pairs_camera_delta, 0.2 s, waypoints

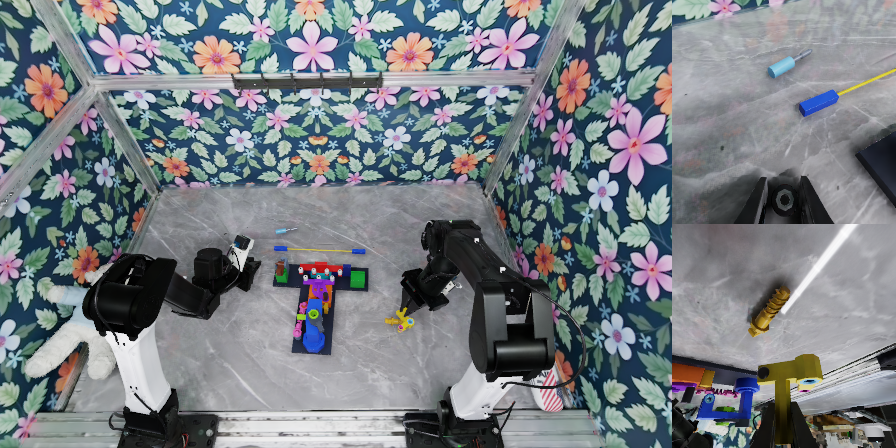R 167 204 827, -41 74 54, 50 67 -54, 10. L -239 113 1025, 44 -29 85, 87 39 -31, 24. Camera 883, -1 -62 -78

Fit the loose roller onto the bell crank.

R: grip=-10 | L: position x=+1 y=+1 z=-1 rotation rx=-0.5 ry=+0.4 rz=-0.3 grip=-17
